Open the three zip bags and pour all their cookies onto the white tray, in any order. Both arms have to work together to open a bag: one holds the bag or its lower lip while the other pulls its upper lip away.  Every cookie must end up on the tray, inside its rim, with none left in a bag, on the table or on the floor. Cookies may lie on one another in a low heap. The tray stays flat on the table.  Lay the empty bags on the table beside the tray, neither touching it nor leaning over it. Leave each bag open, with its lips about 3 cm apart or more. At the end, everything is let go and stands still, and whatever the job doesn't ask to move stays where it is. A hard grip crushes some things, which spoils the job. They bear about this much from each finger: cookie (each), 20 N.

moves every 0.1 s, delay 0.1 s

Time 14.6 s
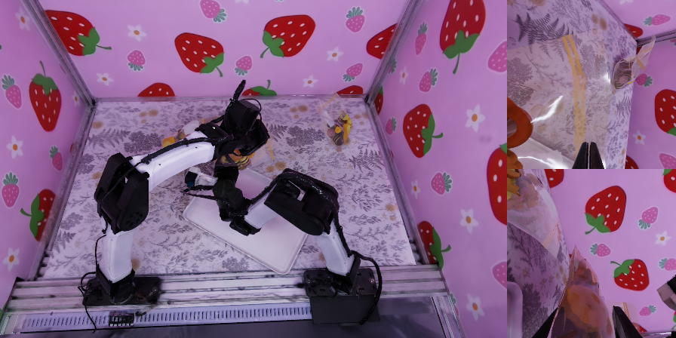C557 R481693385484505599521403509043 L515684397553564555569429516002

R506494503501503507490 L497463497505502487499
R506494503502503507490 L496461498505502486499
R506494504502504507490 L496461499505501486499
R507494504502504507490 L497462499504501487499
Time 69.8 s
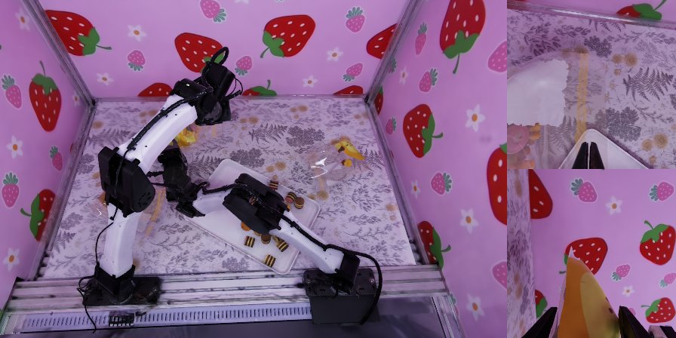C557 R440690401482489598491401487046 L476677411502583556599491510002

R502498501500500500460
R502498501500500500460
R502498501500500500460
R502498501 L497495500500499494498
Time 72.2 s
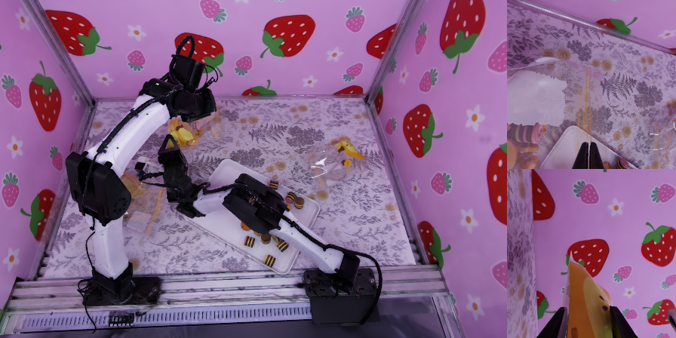C557 R440691400481489598492401487038 L471669411526577558592462510002

L500497499
hold
hold
hold
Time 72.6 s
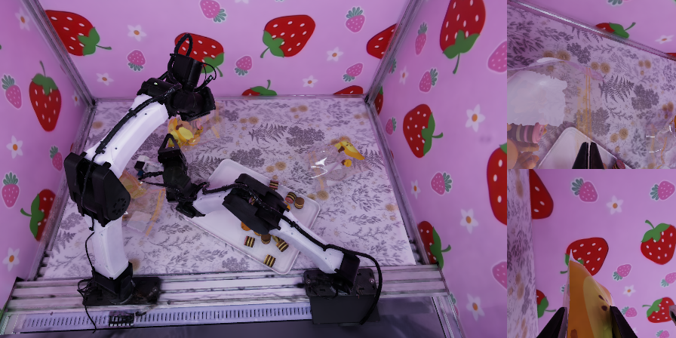C557 R440690400482489598492401487038 L471667412526576559591460511002

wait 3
L500502498
R499502501 L500502498
R499502501 L501502498
R499502501 L500503499
R499502501500499498532 L500503499
R499502501500499498532 L499503499
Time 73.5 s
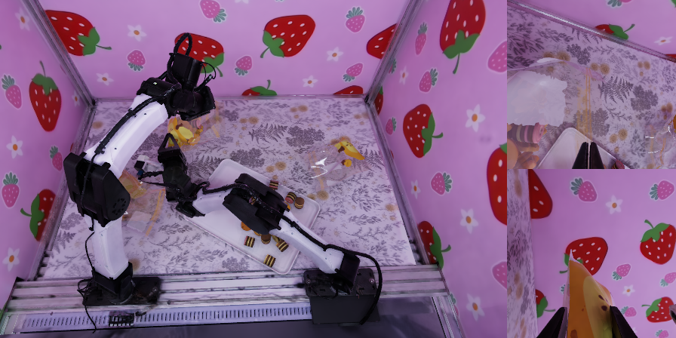C557 R440690400482489598492401487040 L470667412526576560591460512002

R499502501500499498528 L500503499
R490505494500495497500 L504500502502504501498
R486506490500494497500 L504502500500505501498
R486506490500494497500 L504502500500504501499
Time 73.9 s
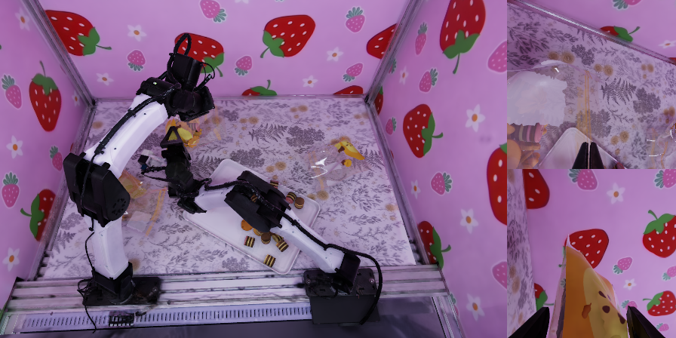C557 R444689404487489598493401488068 L469667411523577560591461515002

R488506491500495497500 L504501500500504500499
R493508479500496497500 L504501500501504500499
R497510465500497497500 L504500501501503499499
R501511453500498498500 L504499502
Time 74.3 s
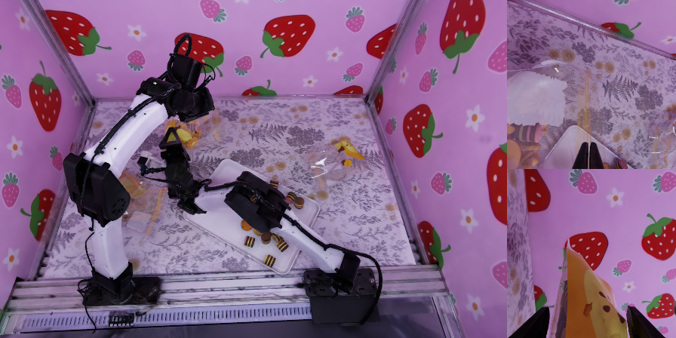C557 R443691400484490598490401488068 L469668411524578558592462513002

R501504461 L504499503
R506494463 L503499503
R511486465501502503500 L502499504
R515484461501502503500 L501499504
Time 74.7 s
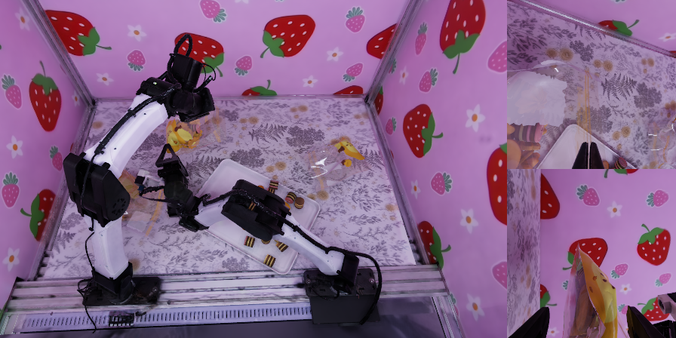C557 R443692387480490598488401488068 L470668411525577558592462512002

R522486462498498504500 L501500503
R529492465494494505500
R530498475493494505500 L500502501
R532502482491492506506 L501508489499505504499
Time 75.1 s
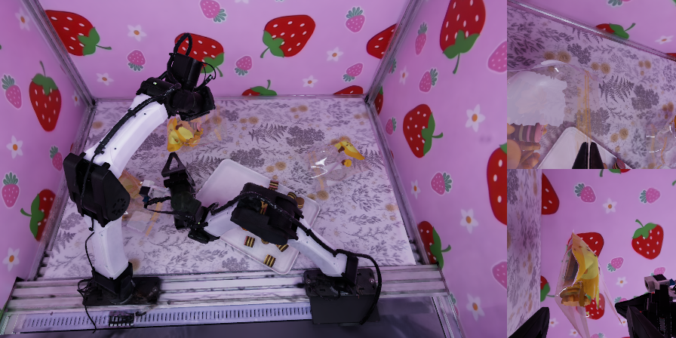C557 R452686376477493597490401491068 L470667411526576559591461511002

R532510484489488506506 L503513477499510507499
R532518485487487504500 L504513471499512508499
R532518485486486505500 L507508467500515508499
R533517487486486505500 L509503468502517507499
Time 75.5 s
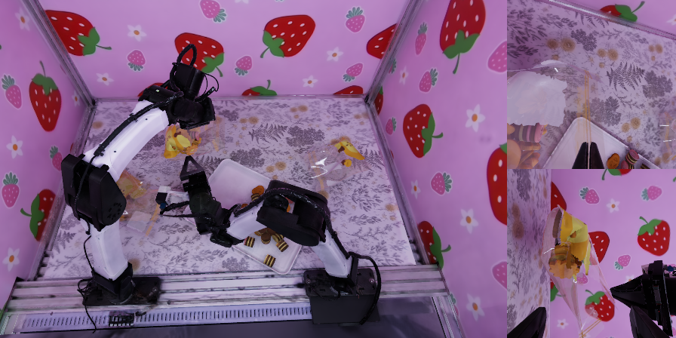C557 R462685371467502594496400500073 L471674404525581554595468503002

R532519487486486504500 L507503471502516507499
R532519485486485504507 L507507470501516508499
R532520483485484504507 L507510469500517509499
R531521483485485504500 L507511470500516509499
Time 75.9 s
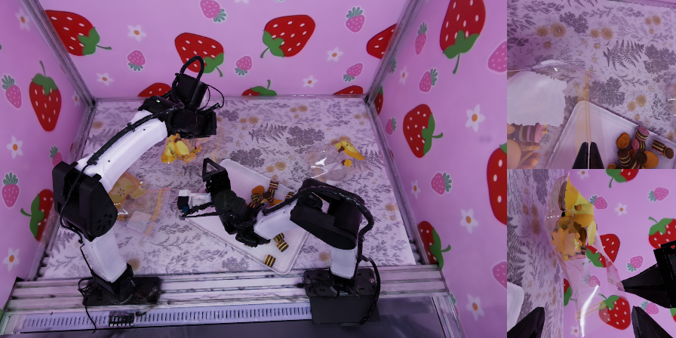C557 R476686368455511588499401512080 L474676395528582549596475487002

R531520483485485504500 L506511468500516509499
R531521481484484503500 L505511467500517509499
R530523481485485502500 L504510469500516509499
R531523480484484502507 L504511468499516509499
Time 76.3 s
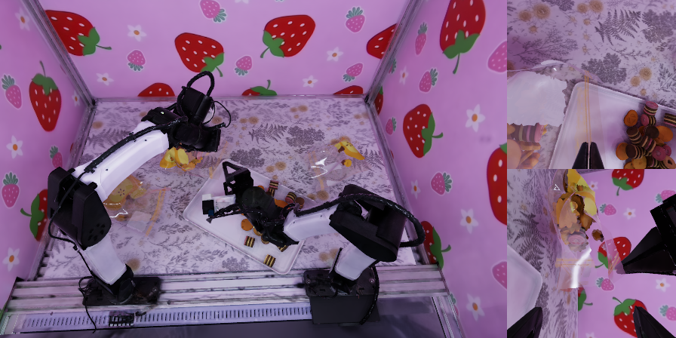C557 R488686365444518581503403524080 L476681385529585544594483472002

R531525479482483502507 L505514465499517510499
R527526481483484501500 L503514468498515510499
R526526480481484502500 L502516465499517511499
R526529479478483502500 L501517463499518512499
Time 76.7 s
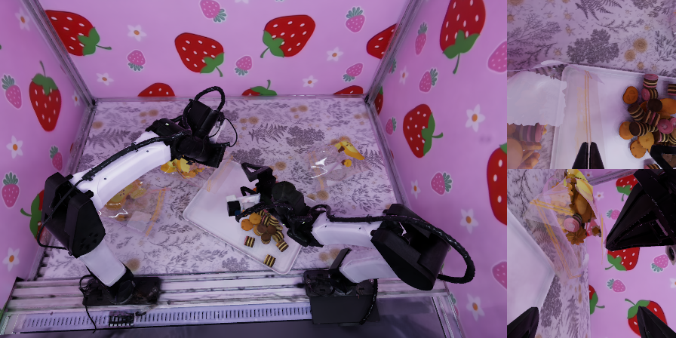C557 R500686362434523571505406534086 L479684375529588538589489456002

R520530481480486500500 L498514469499514511499
R518529481479485501505 L500516473502512513499
R518532481476484502505 L500521476504511516499
R523532485472486503500 L500529478508509520499
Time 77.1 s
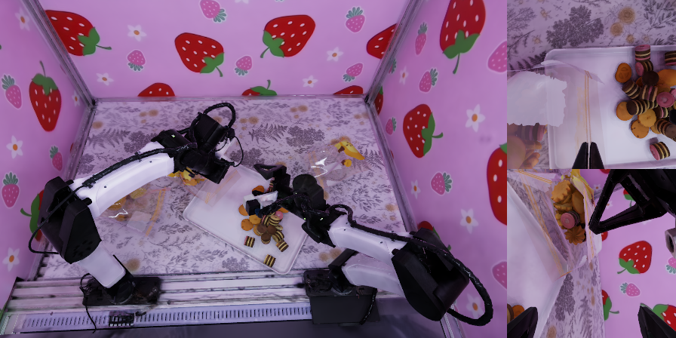C557 R509688362427529561504412547090 L482690366527590534581498442002

R521528486471486505500 L501531484511507522499
R513525488470487507500 L499527494514504521499
R509518493470488508500 L497525501515502521499
R504517498469491509500 L495524505515500521499
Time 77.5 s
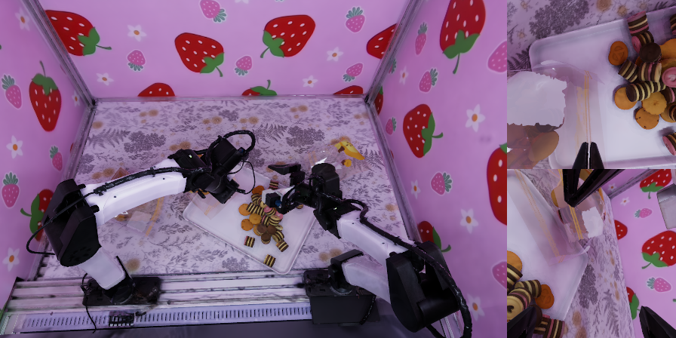C557 R518693363422538549505425566090 L486696359517590540574516434002

R502516502469494509500 L494522505514500521499
R499516506468497509500 L492519504513499520499
R497516510467499509500 L491516504512499519499
R496515514466502509500 L489515503511499519499
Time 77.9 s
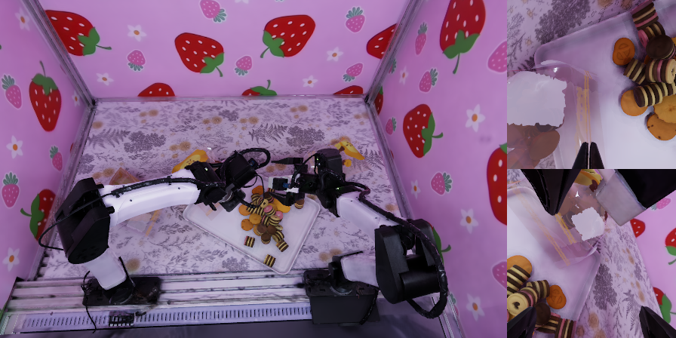C557 R519694367419543539508441580090 L488700358508587549569530434002

R496516516466503508500 L488515503511499519499
R497516517466504508500 L487514503510499518499
R498516517465505508500 L487513503510499518499
R498517516464506508500 L486513503510499518499
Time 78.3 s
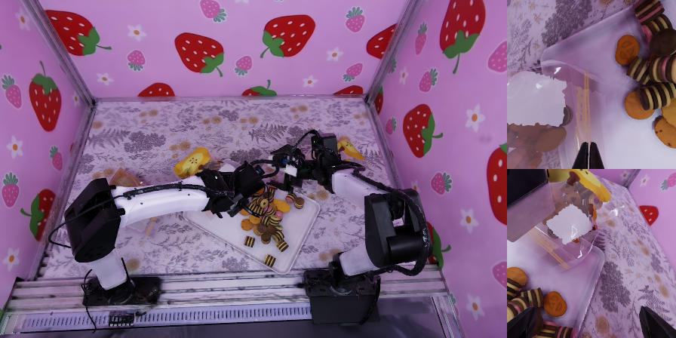C557 R518695376417547531514464592090 L489702358501583555564542436002

R497517516464506508500 L486513502510499519499
R497518516464505508500 L486512502510499519499
R498519516463505508500 L485512501509499519499
R498519515463506508500 L485511501509499519499
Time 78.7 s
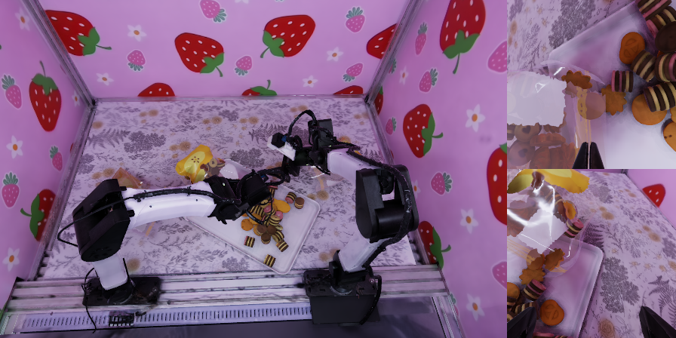C557 R517695385417550524522489597090 L489703358495579562559552439002

R498519513463506509500 L485511501509500519499
R497519513462506509500 L485511500509500519499
R497519514462506509500 L486510500509500519498
R497519514462506509500 L486510499509500519498
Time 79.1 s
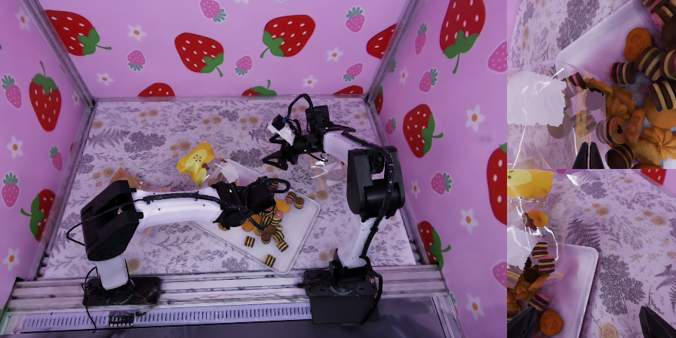C557 R516697396415550516529519594090 L489704358489572569552563442002

R497519513462506509500 L485510499508500520498
R498520513462506509500 L486508498508500520498
R498520513461506509500 L486506498509500520498
R498520513461506509500 L487504498509500520498
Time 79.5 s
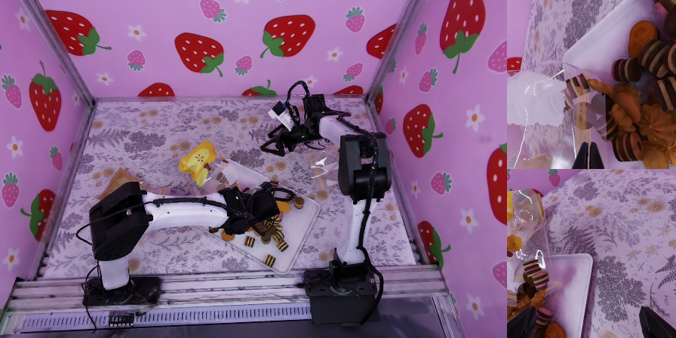C557 R515698405413549509533544583090 L489705357483566573544572446002

R498520511462506509500 L489501499510500519498
R498519503468504507500 L489500500508500517498
R498519500470503507500 L489500500508500516498
R498518500472503507500 L489500499507499515498
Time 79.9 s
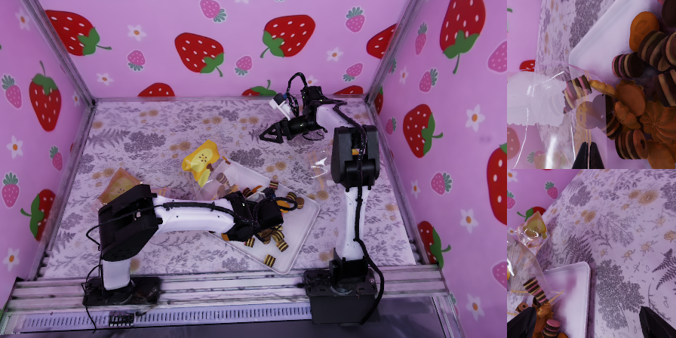C557 R515698411411546503535562570090 L489705356480560578537578450002

R498518502474503507500 L491500499507499515498
R499520500476503506500 L491501499506499514498
R499520497479502505500 L490501499505499513498
R499519494483501504500 L491500498507500515498
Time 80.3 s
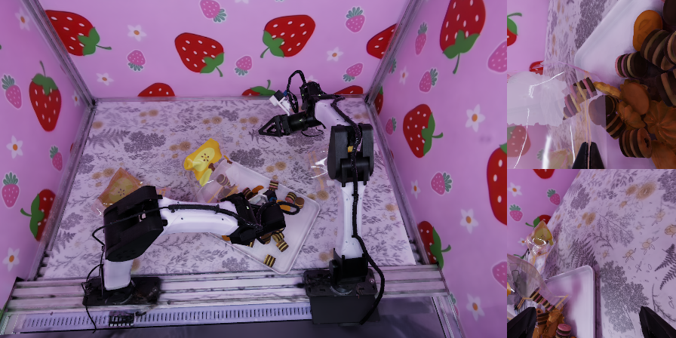C557 R514699414410544500535572560090 L489704356477556580532582452002

R499518493486500504500 L494500496509500517498
R499518493488500503500 L496500494510501519498
R499518494489500503500 L495500493511501520498
R499519494490500503500 L491499496509500518498
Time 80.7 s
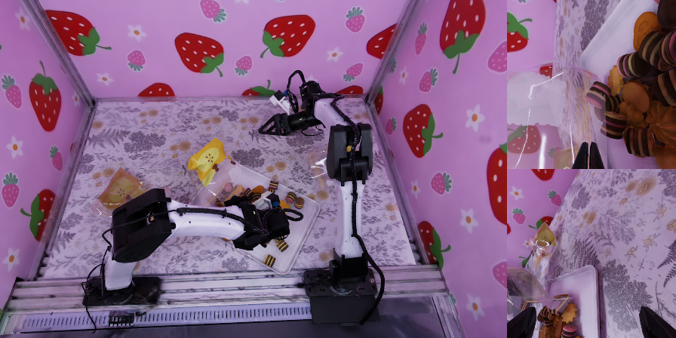C557 R514699414410543499535574557090 L491704355475550583526586456002

R500517494491500502500 L489498499507499515498
R500511496494500502500 L489498501505499512498
R500504497497500501500 L490499501504499510498
L490501500503499510498
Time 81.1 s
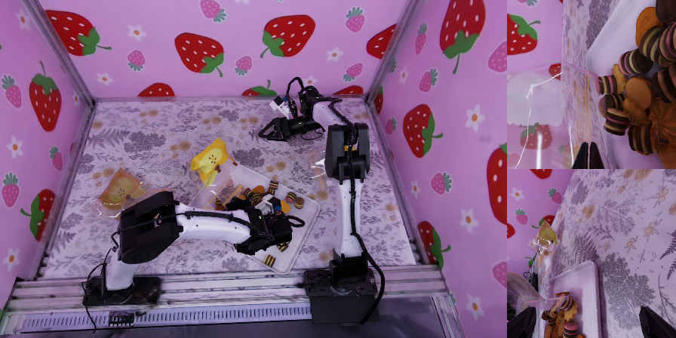C557 R514703413409542495534579551090 L491703354473545585521589460002

L490502500503499510498
L491502500502500509498
L493501499501500508498
L495499499500500505498
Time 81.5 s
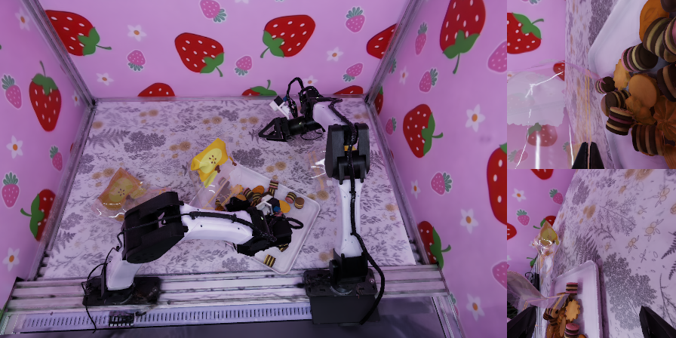C557 R514703413409541495533580550090 L490704354470541586517591462002

L496500499500500504498
L498500499
hold
hold
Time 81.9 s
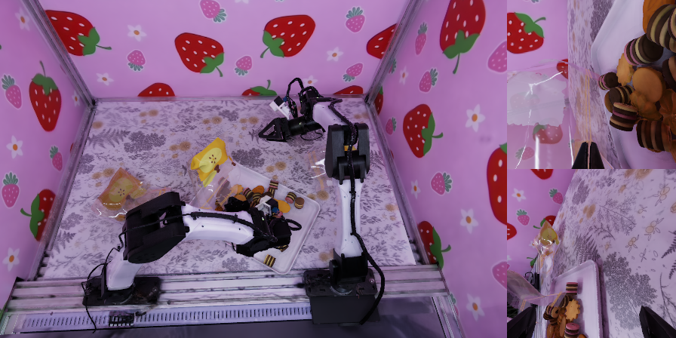C557 R514703412409541495533580550090 L489703354468540586513592462002

hold
hold
L507497495499500498498
L513493491498499497498
L517486488495499494498
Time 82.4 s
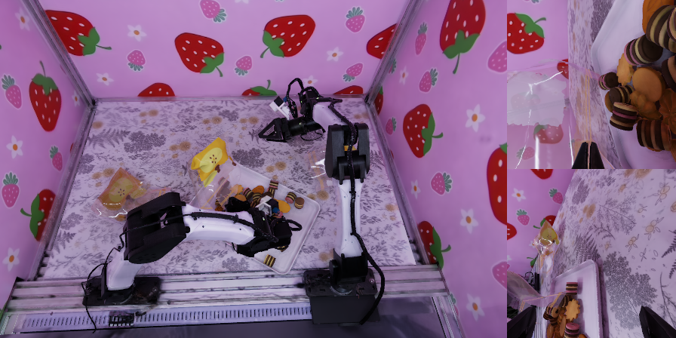C557 R514703412409541495533580550090 L491702354469540587514592463002

L515482486492497492498
L503483494488496490498
L494484502486496488498
L481490514483497485498
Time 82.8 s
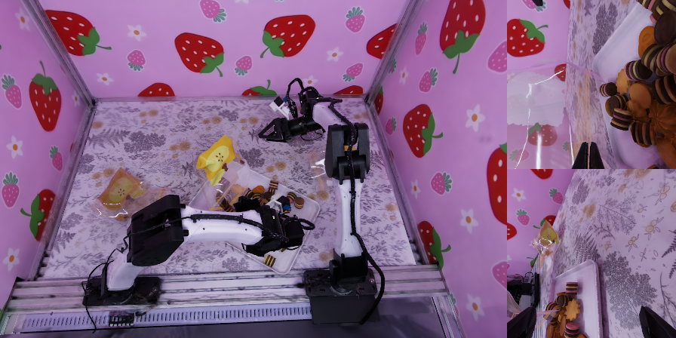C557 R514703412409541495533580550090 L496697351472547584522588458002

L474488525482497481498
L480491522486499483498
L486495524486501482498
L489500524485503481498
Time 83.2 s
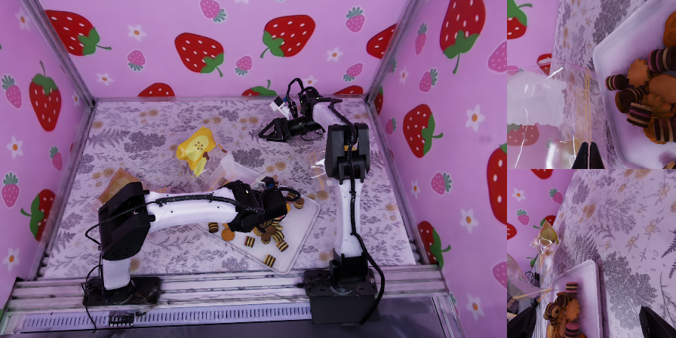C557 R514703412409541495533580550090 L486693360474560576537579451002

L492502518487504483498
L490495524487503481498
L491492525487504479498
L495494520489505481498
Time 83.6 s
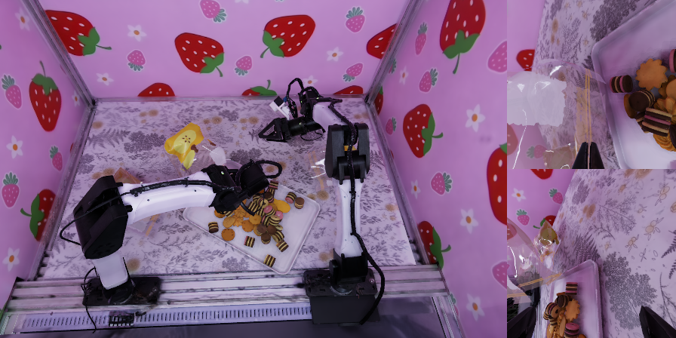C557 R514703412409541495533580550090 L480694367480570568547568444002

L490494523489505480498
L491494524488506478498
L495494520489506480498
L493493524490506479498
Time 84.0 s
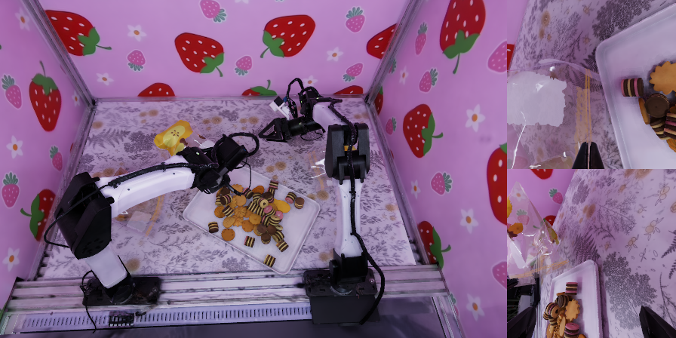C557 R514703412409541495533580550090 L470694376490581557559551438002

L495492525490507478498
L500490522492507478498
L497488528492506477498
L498489531492507476498
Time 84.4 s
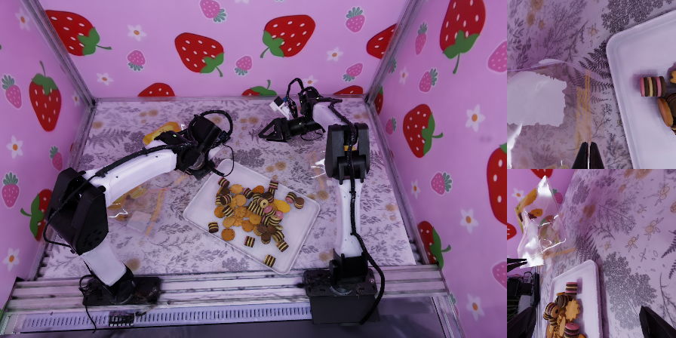C557 R514703412409541495533580550090 L462696383500588547567535435002

L501492527493507478498
L497500527491507479498
L497504525490508480498
L499502525491508480498
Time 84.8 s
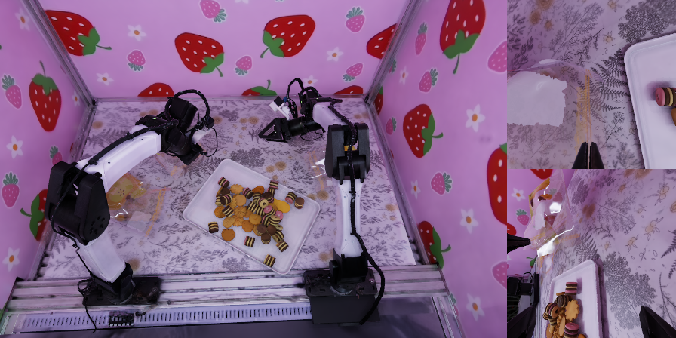C557 R514704412409541495534580550090 L456696393514591539573518433002

L499501523493507481498
L502499517495508483498
L505498514496508484498
L507497512497507486498
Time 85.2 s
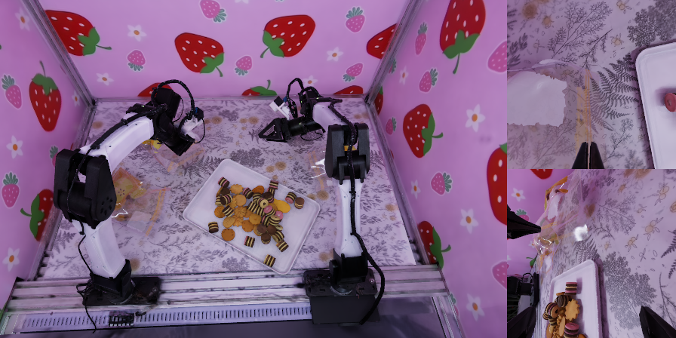C557 R514704412409541495534580550090 L451700399524592531574503433002

L506496511498506487498
L507494508500506489498
L509495505501506490498
L510497504502506491498
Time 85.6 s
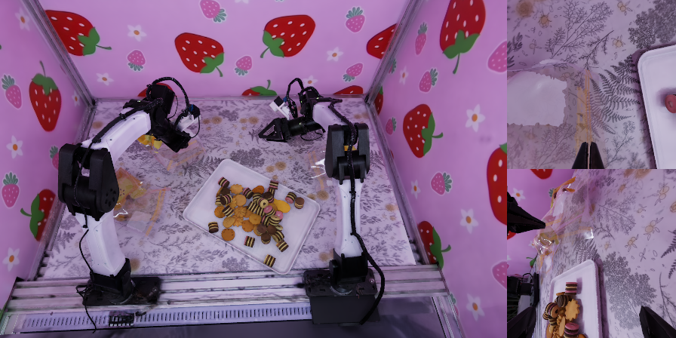C557 R514704412409541495534580550090 L450701401528592527574497432002

L510499504503505492498
L509502505503504492498
L509502505503504493498
L508502504503504493498
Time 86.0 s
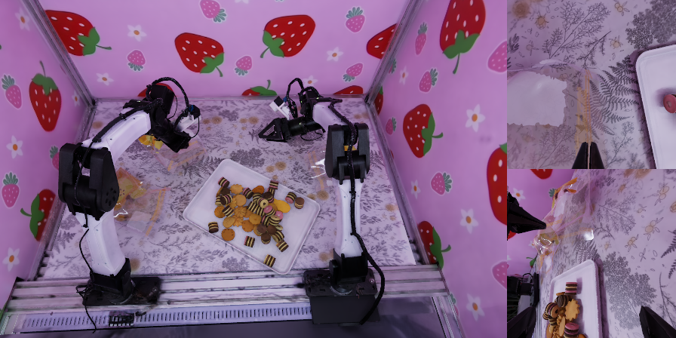C557 R514704412409541495534580550090 L450702401530592527573496432002

L508501504503504493498
L508500503503504493498
L508499503503504493498
L508498503503504493498
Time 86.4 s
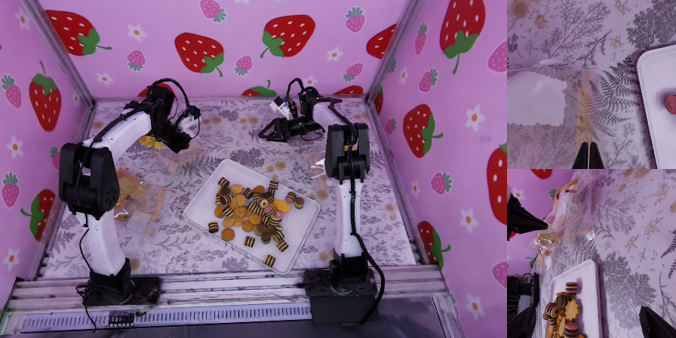C557 R514704412409541495534580550090 L450703401530592527573496431002

L507497503503504494498
L506496503502503495498
L504496502502502497498
L502497500
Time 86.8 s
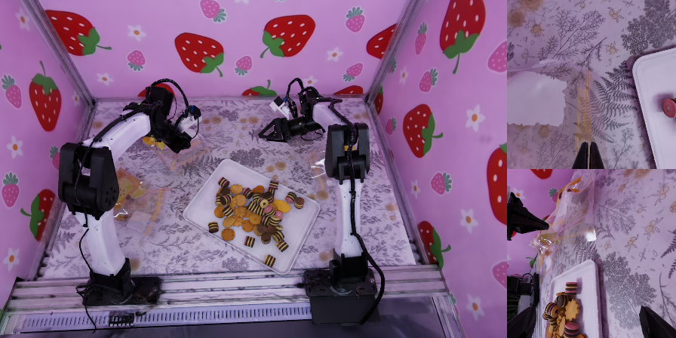C557 R514704412409541495534580550090 L452703402536589528570494429002

hold
hold
L499498500
L499498500
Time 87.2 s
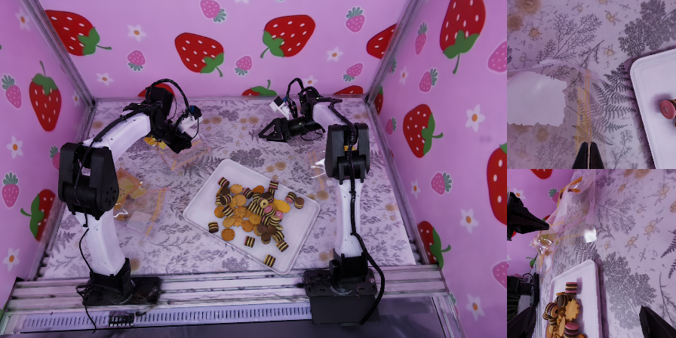C557 R514704412409541495534580550090 L452703402536589528570494428002

L499498500
L499498500
L499498500
L499498500
L499498500
L499498500
L499498500500499500528
L499498500500499500528
L499498500500499500519
hold
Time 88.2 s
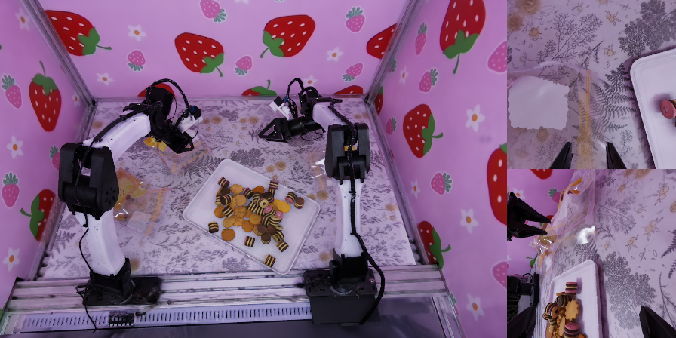C557 R514704412409541495534580550090 L452703402536589528570494429029

hold
hold
L496484497
L491471493
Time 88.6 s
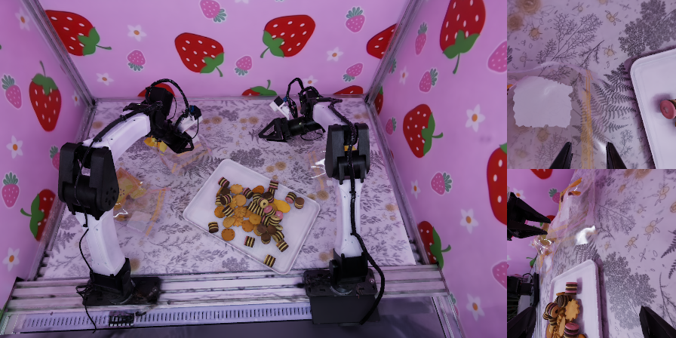C557 R514703412409541495534580550090 L452703402536589527570493429029

L488456491499500498507
L487446492499501497507
L488440489494502492527
L490439483489503487524
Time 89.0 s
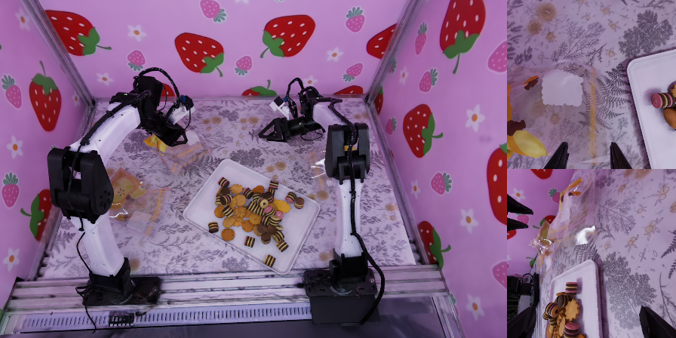C557 R514703412409541495534580550090 L447686402537588530572493431047

L496462481488503489513
L502491482487504492500
L508517483486505496500
L509519489489505497500
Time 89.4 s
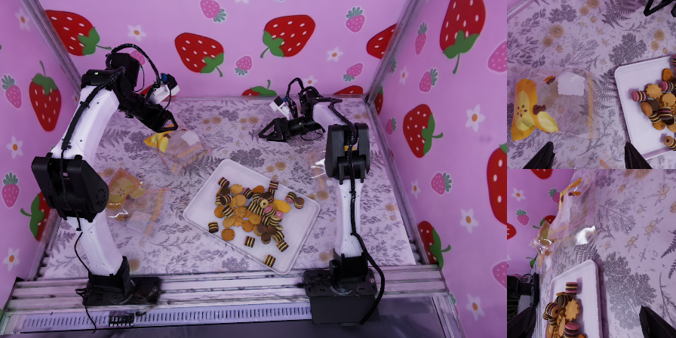C557 R514703412409541495534580550090 L443673398544586527571485432060

L508515496493504498500
L508512499495503498500
L507510501497502498500
L505505501
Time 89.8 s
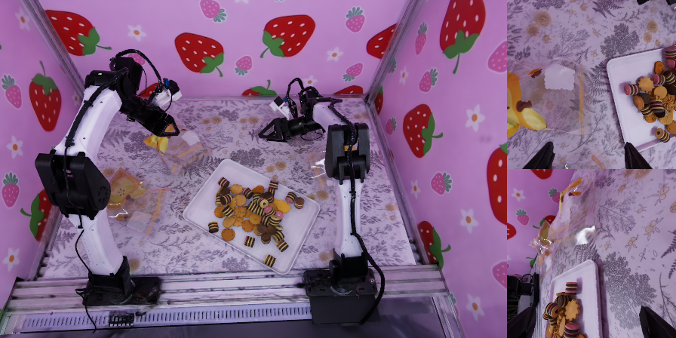C557 R514703412409541495534580550090 L444676397546586521570480431060

L503500501
L502499501
hold
hold
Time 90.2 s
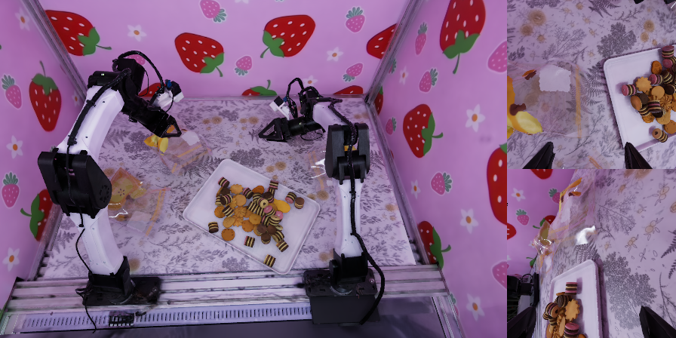C557 R514703412409541495534580550090 L445677397547586520569478431060

hold
hold
hold
hold
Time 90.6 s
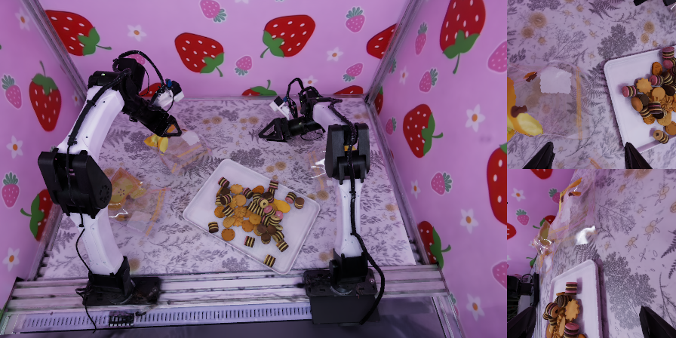C557 R514703412409541495534580550090 L446677398547586521569479430060

hold
hold
hold
hold
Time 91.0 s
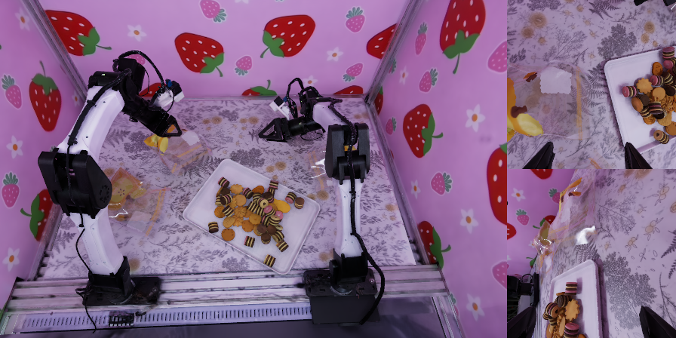C557 R514703412409541495534580550090 L446677398547586521569479430060

hold
hold
hold
hold
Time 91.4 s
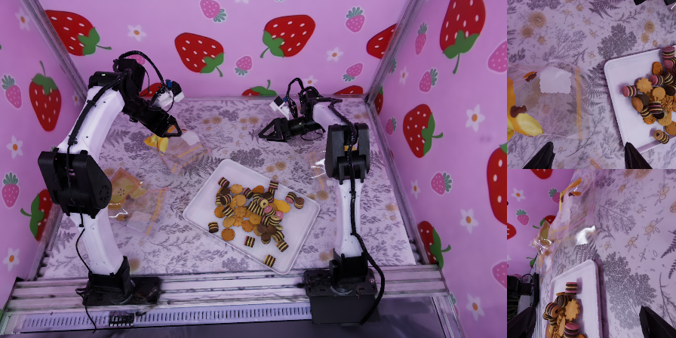C557 R514703412409541495534580550090 L446677398547586521569479430060

hold
hold
hold
hold
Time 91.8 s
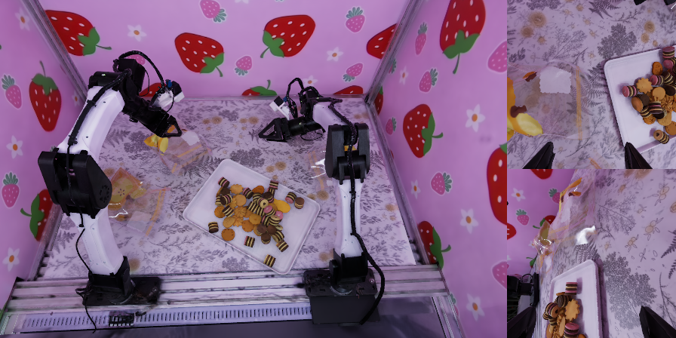C557 R514703412409541495534580550090 L446677398547586521569479430060

hold
hold
hold
hold
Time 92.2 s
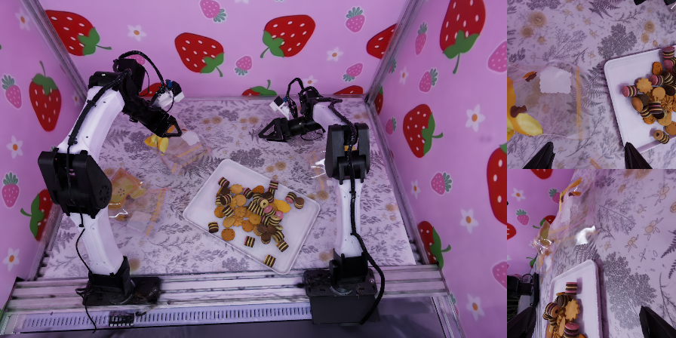C557 R514703412409541495534580550090 L446677398547586521569479430060

done
